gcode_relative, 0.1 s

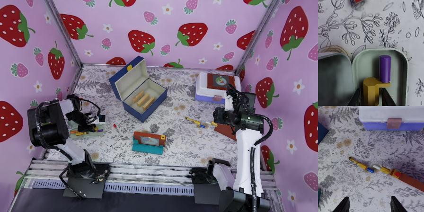R 225 -315 232, 60 9 -80, -1 -99 -12, 52. L 231 338 20, 3 -27 -96, -99 -16 1, 26. Camera -194 -42 911, 56 1 -83, 4 -100 1

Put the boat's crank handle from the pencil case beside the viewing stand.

T1 G91 G1 X0.0 Y0.0 Z0.0 A0.0 B0.0 C0.0 S52.5
T2 G91 G1 X0.0 Y0.0 Z0.0 A0.0 B0.0 C0.0 S25.9
